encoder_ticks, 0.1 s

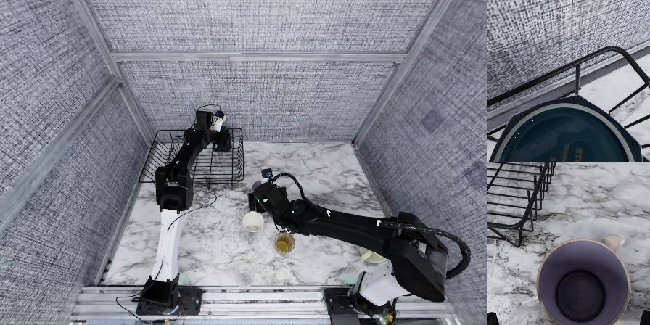R joints 52 95 59 -9 28 29, 328 -9 144, 77 20 -61, 22 -98 -4, 95. L joints -7 148 138 -31 16 10, 657 169 136, 68 -37 -63, -45 -89 4, 77. Camera -61 65 795, 64 0 -77, 0 -100 0
2640,3131,2719,1950,2368,2379,95,1968,3732,3615,1692,2232,2164,77

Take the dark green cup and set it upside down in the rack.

2639,3140,2724,1901,2374,2380,95,1963,3716,3595,1738,2238,2176,36
